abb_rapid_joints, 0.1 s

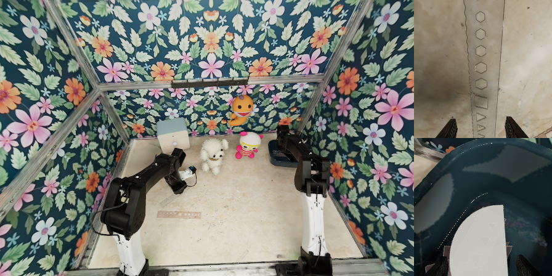R joints -6 145 123 -46 35 54, 551 -466 26, 23 -61 -76, -93 -38 2, 66. L joints -18 112 81 -57 0 34, 352 192 39, 2 -1 -100, -79 -61 -1, 48. Camera -47 37 824, 69 0 -73, -3 -100 -3
T_ROB_R: MoveAbsJ [-5.9,145.5,123.1,-45.8,35.1,54.2], vmax, fine, tool0;
T_ROB_R: g_MoveTo 65.9;
T_ROB_L: MoveAbsJ [-18.3,112.3,81.3,-56.8,0.2,34.2], vmax, fine, tool0;
T_ROB_L: g_MoveTo 48.2;

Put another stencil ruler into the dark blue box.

T_ROB_R: g_MoveTo 66.3;
T_ROB_L: MoveAbsJ [-18.3,114.9,79.2,-53.7,0.2,34.2], vmax, fine, tool0;
T_ROB_L: g_MoveTo 48.7;
